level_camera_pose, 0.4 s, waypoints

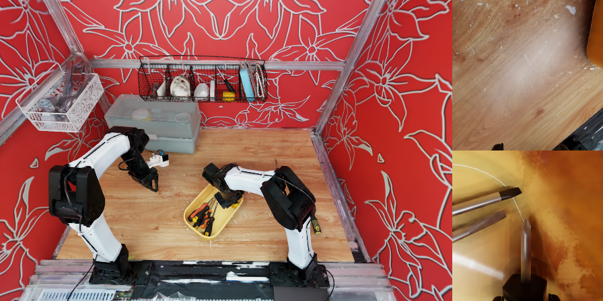R 34 822 438, 15 96 22, 81 -25 54, 29. L -277 715 432, 27 94 -22, 76 -34 -56, 35. Camera 850, 1 75 66, 100 -1 0
R508705359515596522581475554029 L431679358527594478576466444035

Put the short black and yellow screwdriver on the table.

R503687363514596523581476553000
